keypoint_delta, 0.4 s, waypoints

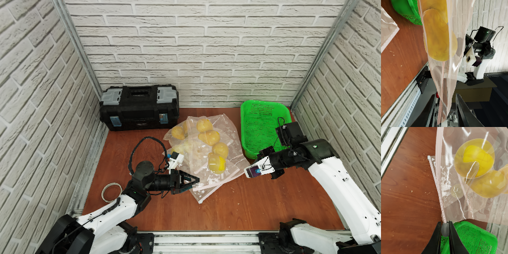R 238 656 343, -51 83 21, -36 -43 83, 11. L 19 672 292, 100 4 5, 5 -99 -11, 31. Camera 883, 0 78 63, 100 0 0

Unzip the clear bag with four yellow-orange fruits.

R503498502498496508506506490 L500500501499508501499494499
